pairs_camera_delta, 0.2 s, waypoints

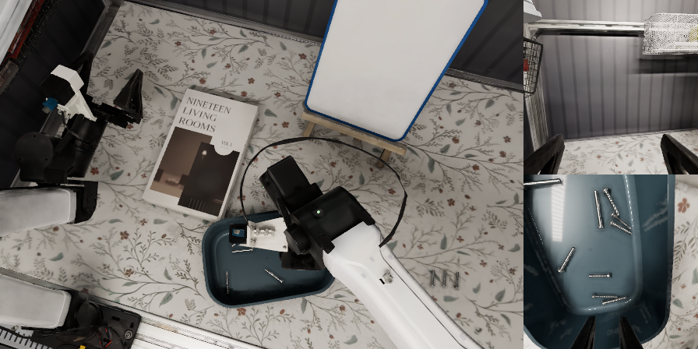R 59 122 647, -7 28 96, 4 -96 28, 21. L -256 -182 610, 38 -92 4, 92 38 -10, 90. Camera 750, 0 -32 -95

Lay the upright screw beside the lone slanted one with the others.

R: position x=+2 y=+9 z=+5 rotation rx=-2.4 ry=+0.6 rz=-2.1 grip=+1 | L: position x=+0 y=+0 z=+0
